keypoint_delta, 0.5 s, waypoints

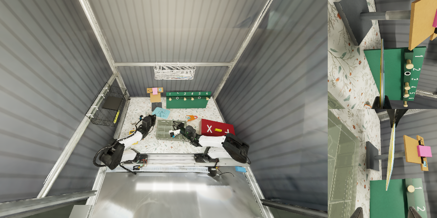R 78 743 402, -66 19 73, 2 -96 27, 46. L -101 738 492, 28 32 91, 14 -95 29, 4. Camera 897, -1 79 61, 100 2 0

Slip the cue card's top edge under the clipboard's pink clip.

R498488502492475505501483497 L508491499539493485541485490
